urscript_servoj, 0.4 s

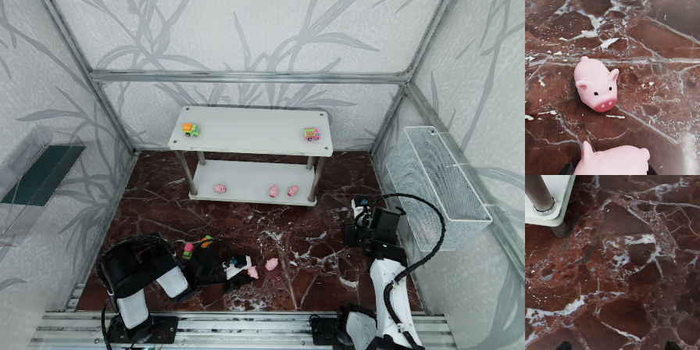R joints -17 55 37 -30 -16 -16, 278 -345 139, 69 6 -72, 8 -100 0, 53. L joints -50 106 15 64 23 11, 168 -11 17, 20 -88 -42, -97 -23 1, 39. Camera -110 -52 894, 62 0 -78, 1 -100 0
servoj([-0.3011, 0.9585, 0.6478, -0.5271, -0.2718, -0.2772]) # right
rq_move(107) # right
servoj([-0.8781, 1.8555, 0.2588, 1.1228, 0.3992, 0.1931]) # left
rq_move(145) # left

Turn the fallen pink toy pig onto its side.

rq_move(105) # right
servoj([-0.8796, 1.8538, 0.2559, 1.1574, 0.3994, 0.1896]) # left
rq_move(157) # left
